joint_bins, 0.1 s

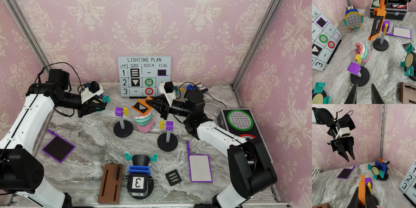R joints 21 91 56 40 -52 6, 358 -22 303, 29 96 1, 96 -28 -6, 8. L joints 0 94 92 -64 50 65, 357 174 273, 27 -77 -58, -96 -28 -8, 20. Camera -127 -39 879, 63 -1 -77, -1 -100 1

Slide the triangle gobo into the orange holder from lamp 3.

126 130 133 119 130 125 0 131 132 131 127 128 130 71
